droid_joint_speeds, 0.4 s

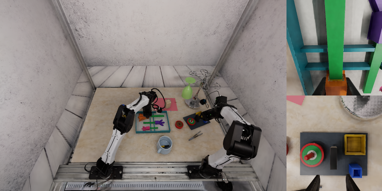R joints -19 92 64 -43 -16 -38, 347 -380 103, 39 15 -91, 36 -93 0, 41. L joints -34 139 121 -69 3 56, 398 38 30, 1 -4 -100, -100 -2 -1, 26. Camera -144 76 886, 67 0 -74, 0 -100 0

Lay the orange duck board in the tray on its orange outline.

[0.00, 0.00, 0.00, 0.00, 0.00, 0.00, 0.56, -0.01, -0.01, -0.02, 0.01, 0.00, -0.01, 1.00]
